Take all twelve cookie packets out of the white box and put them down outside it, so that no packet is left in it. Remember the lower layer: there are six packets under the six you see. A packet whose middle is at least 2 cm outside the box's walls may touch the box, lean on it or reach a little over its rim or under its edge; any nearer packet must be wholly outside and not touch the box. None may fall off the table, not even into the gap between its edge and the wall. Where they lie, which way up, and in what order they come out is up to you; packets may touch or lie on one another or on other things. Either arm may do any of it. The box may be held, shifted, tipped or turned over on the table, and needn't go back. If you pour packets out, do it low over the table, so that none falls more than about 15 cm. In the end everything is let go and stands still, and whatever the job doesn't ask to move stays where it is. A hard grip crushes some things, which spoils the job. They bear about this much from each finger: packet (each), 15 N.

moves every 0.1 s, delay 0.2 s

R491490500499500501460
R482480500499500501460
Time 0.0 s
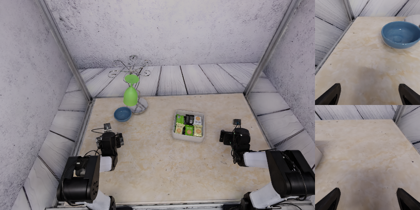C548 R600707381518549585598494482086 L426706380471547584596511527086

R470469500498501502469
R462460501499502503490
R462467498497505503494
R465479493494506503500
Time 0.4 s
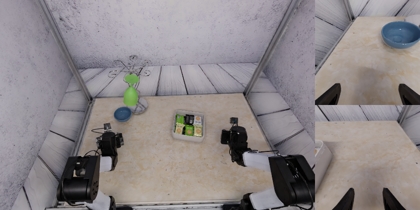C548 R588697382513549586599497487038 L426706380471547584596511527086

R475490491492507502500
R476492492493508502500
R477490494495508501500
R475489496496507501500
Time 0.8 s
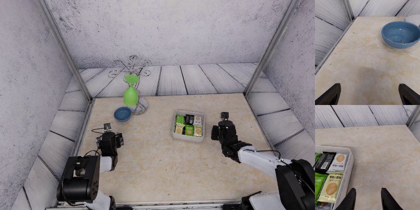C548 R577694380513554583599498486038 L426706380471547584596511527086

R484494497497506501500
R490498498497506500500
R492500499497506499500
R490497502498505499500
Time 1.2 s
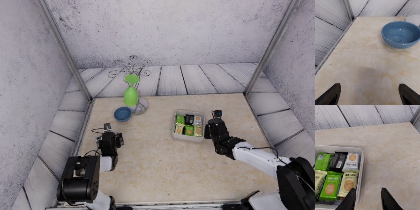C548 R569691379513556582599500484038 L426706380471547584596511527086

R490495503499504500500
R493495503500504500500
R494496503500504499500
R493496503500504499500
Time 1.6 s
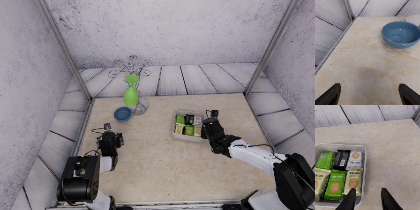C548 R565691380514558580599500483038 L426706380471547584596511527086

R493495503500503499500
R494495503501503499500
R497495502501503499500
R500496502501503499500
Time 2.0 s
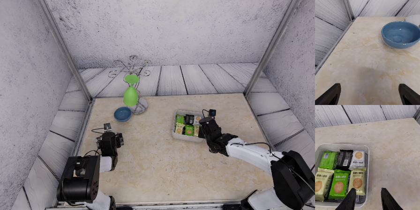C548 R562691380514559580598501483038 L426706380471547584596511527086

R501495502501503499500
R501495502501503499500
R501495502501503499500
R501495502
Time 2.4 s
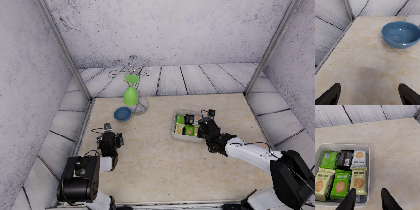C548 R562691380514559580598501482038 L426706380471547584596511527086

R501496502
R501498501
hold
hold
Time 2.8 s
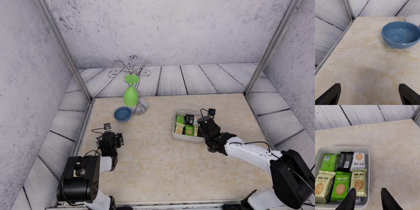C548 R562690381516558580598500480038 L426706380471547584596511527086

hold
hold
hold
R502511510
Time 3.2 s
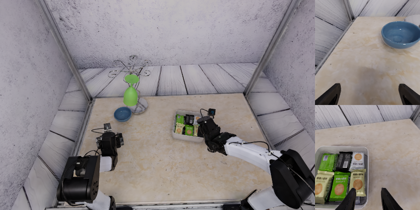C548 R562690381517558580598500480038 L426706380471547584596511527086

R504522520500501500500
R503522520
R503523519
R500516516503498502500
R499517515504498502500
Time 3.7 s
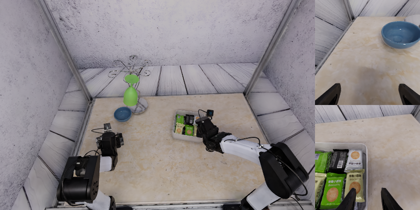C548 R563698385520559578597497477038 L426706380471547584596511527086

R500520511502498502500
R501518507
R501517504
R502516502
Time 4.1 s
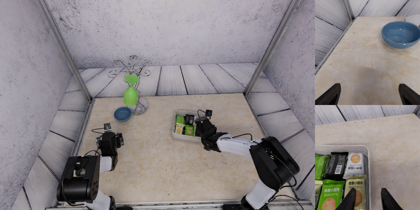C548 R563703389520558579597499476038 L426706380471547584596511527086

R502517501
R502517500499497500500
R502516500499497500500
R502516500
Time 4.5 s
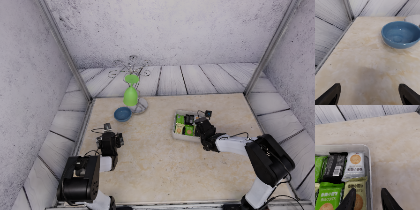C548 R563706390519557580597500477038 L426706380471547584596511527086

R503515499
R503512498
R503510497
R502508497
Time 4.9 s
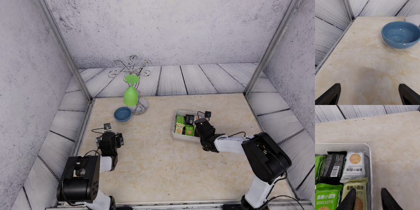C548 R563708391519557580597500477038 L426706380471547584596511527086

R502508496498498499500
R502509496498498499500
R502508496
R501506498
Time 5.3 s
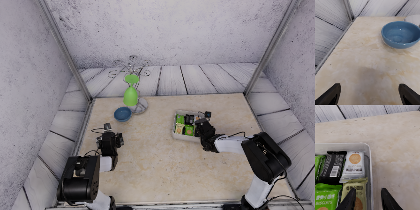C548 R563708391518557580597500478038 L426706380471547584596511527086

R500502500
hold
hold
hold
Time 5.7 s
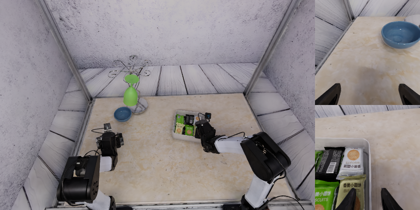C548 R563710390518558580598499479038 L426706380471547584596511527086

hold
R502499501500500500482
R503500502500500500482
R503500501500500500470
R501499501500500500479
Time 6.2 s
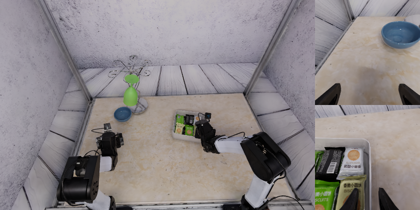C548 R564710391518558580598499479014 L426706380471547584596511527086

R500500500500500500493
hold
hold
hold
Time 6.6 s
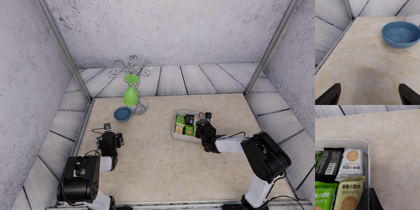C548 R564710391518558580598499479002 L426706380471547584596511527086

R499487502499498497499
R499473504498496493499
R498462508497492487499
R497453511498488481499
R497449512499486478499
R497449513500485476499
R499449514501485475499
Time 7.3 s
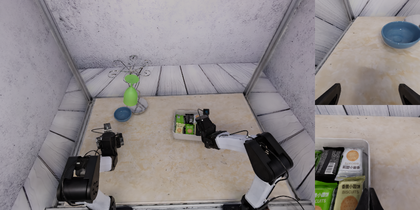C548 R564702394519559578598482490002 L426706380471547584596511527086

R499449514502485475499
R500450514503485475499
R500451513504486474499
R501459509504490481499
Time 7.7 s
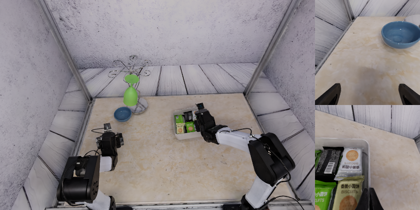C548 R562694398519557580593464504002 L426706380471547584596511527086

R502467505504494487499
R505473502504498492499
R505476501504500494499
R505477501504501495499
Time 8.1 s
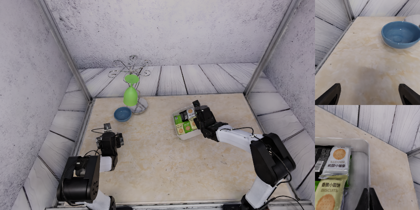C548 R561690400518554583587453512002 L426706380471547584596511527086

R505477501504501496499
R505479501504501497499
R503482502504502499499
R501485503504502501499
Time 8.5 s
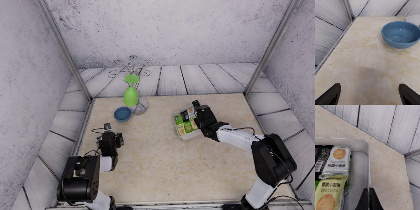C548 R562688399520553582584448514002 L426706380471547584596511527086

R498487505505501503499
R497489505505501504499
R496490505505501505499
R496490505505500505499
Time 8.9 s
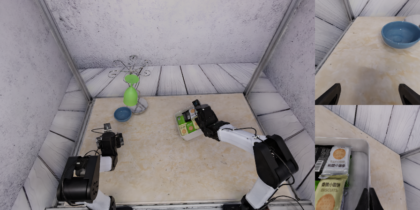C548 R564687399522553582583445513002 L426706380471547584596511527086

R496490505505500505499
R496490505504500505499
R496491504504500505499
R496492504504500504499
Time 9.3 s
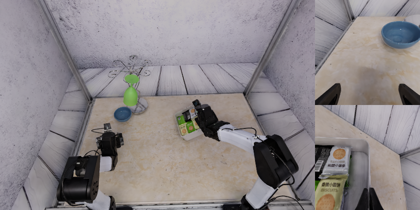C548 R564687399522552582583446512002 L426706380471547584596511527086

R496494503503500503499
R497498502
R498500501
R498502500
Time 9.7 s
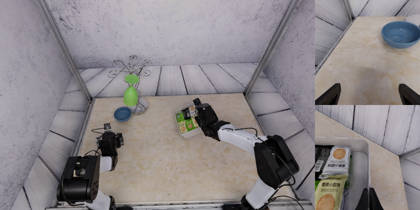C548 R563684400521550584585448510002 L426706380471547584596511527086

R498502500
R499502500
R499502499
R499502499
hold
R500502499
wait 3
R499496503500496494499
R499490506501493488499
R498484510502489482499
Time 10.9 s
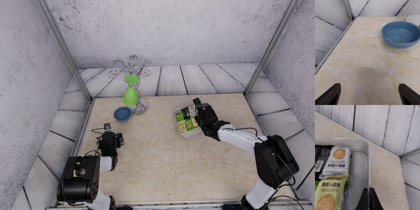C548 R563684400520550584585448510002 L426706380471547584596511527086

R497479514504487478499
R497477516506485476499
R497478517507485475499
R498481517507485475499
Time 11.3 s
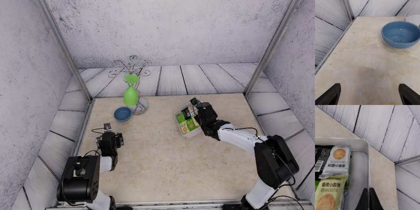C548 R561679403518544588571432519002 L426706380471547584596511527086

R498484516508485474499
R491491511508485474499
R484498507509485473499
R477508500508485473499
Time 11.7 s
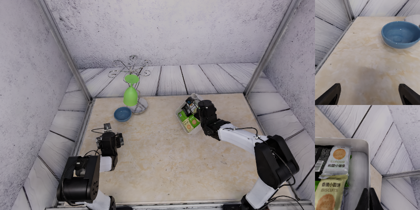C548 R559672407513533594555419521002 L426706380471547584596511527086

R472515497508485472499
R468519493508485473499
R468519492510485473499
R471518489512486474499
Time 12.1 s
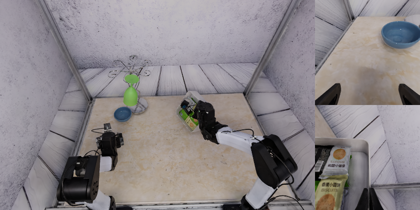C548 R550671406504520598531406518002 L426706380471547584596511527086

R473516487514486475499
R475513485515487477499
R476509484515487478499
R480505483515488480499
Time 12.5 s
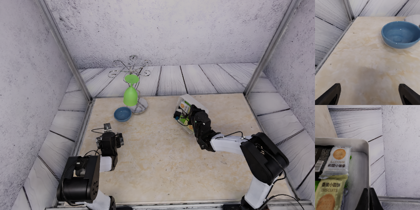C548 R542675402494510599512401511002 L426706380471547584596511527086

R483504483515489481499
R484505482514490483499
R485509481514490483499
R485512480513489483499
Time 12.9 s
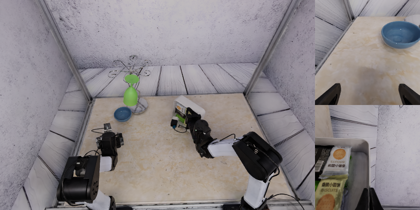C548 R536674398484498599499400498002 L426706380471547584596511527086

R486513478513489482499
R489498480516488482499
R491482481518487481499
R495464483520486481499
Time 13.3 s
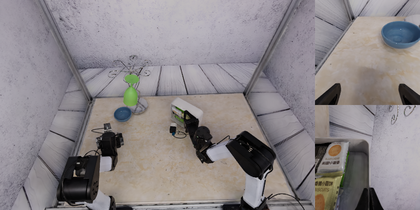C548 R533675393474490596488402486002 L426706380471547584596511527086

R499455484521486481499
R503466488516490485499
R501487491509494487499
R496511494502496488499
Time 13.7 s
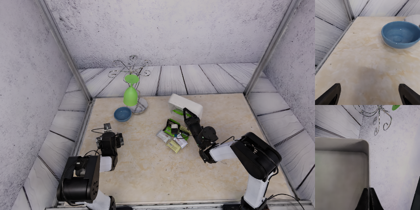C548 R532659390461473588483408464002 L426706380471547584596511527086

R494524497497498488499
R496525499497499489499
R497525499496500490499
R498524500496500491499
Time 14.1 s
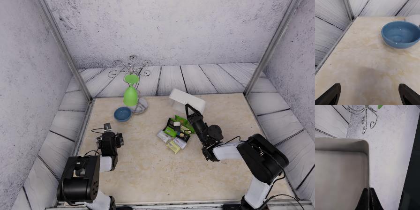C548 R532656388458470586481411459002 L426706380471547584596511527086

R499521501496500493499
R499515502497500496499
R500511502498500498499
R500507502
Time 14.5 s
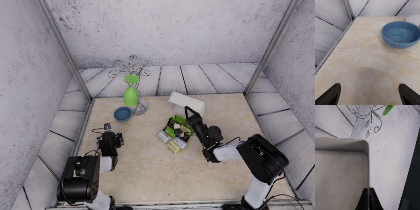C548 R531660388456474586476412460002 L426706380471547584596511527086

R501504501
hold
hold
hold
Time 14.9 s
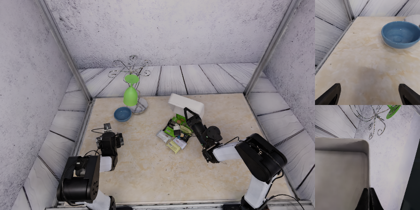C548 R531662388455476586474411462002 L426706380471547584596511527086

R508495507495502504499
R516491514490504507499
R526487523484506511499
R533477528483508516499
R537470531483509519499
